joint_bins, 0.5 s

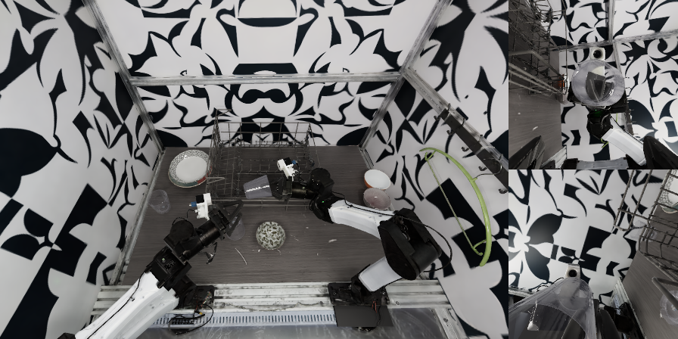R joints 31 90 47 45 -53 74, 288 21 271, 11 99 2, 30 -2 -95, 8. L joints -38 28 24 5 10 -82, 194 108 285, 64 -77 -2, -9 -10 99, 86. Camera -129 63 888, 63 -1 -78, -2 -100 0

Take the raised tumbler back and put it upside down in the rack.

128 128 129 126 127 126 0 107 130 113 161 86 95 255
